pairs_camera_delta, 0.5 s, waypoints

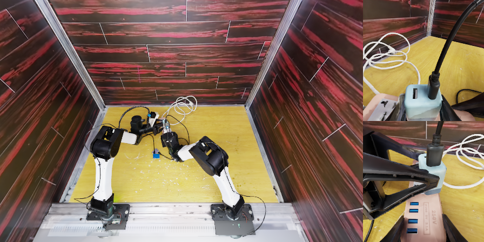R -94 83 995, -29 -43 86, 95 -24 20, 49. L -113 16 1004, 88 -26 39, 46 63 -63, 42. Camera 891, -1 -63 -78

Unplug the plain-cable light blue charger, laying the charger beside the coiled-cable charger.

R: position x=+8 y=+23 z=+14 rotation rx=-3.7 ry=+2.3 rz=-1.3 grip=-44 | L: position x=+4 y=-6 z=-12 rotation rx=+3.8 ry=+1.9 rz=+0.6 grip=-42
